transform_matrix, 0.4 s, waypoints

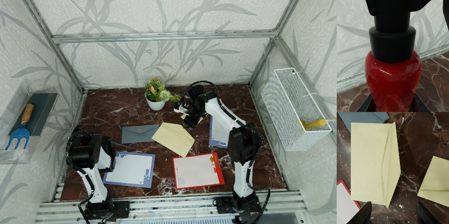R 391 -97 104, 5 33 -94, 86 -49 -13, 62. L 311 464 41, 40 89 -20, 91 -41 -3, 44. Camera -110 21 968, 55 -2 -83, -4 -100 -1
right matrix: 0.502 0.864 0.051 0.391 0.807 -0.488 0.333 -0.097 0.312 -0.126 -0.942 0.104; gripper: 0.062
left matrix: 0.108 0.910 0.401 0.311 0.167 -0.414 0.895 0.464 0.980 -0.030 -0.197 0.041; gripper: 0.044

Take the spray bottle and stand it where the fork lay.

right matrix: 0.582 0.812 0.054 0.397 0.742 -0.557 0.373 -0.084 0.332 -0.177 -0.926 0.104
left matrix: 0.064 0.927 0.370 0.309 0.158 -0.375 0.913 0.468 0.985 0.000 -0.171 0.041; gripper: 0.028
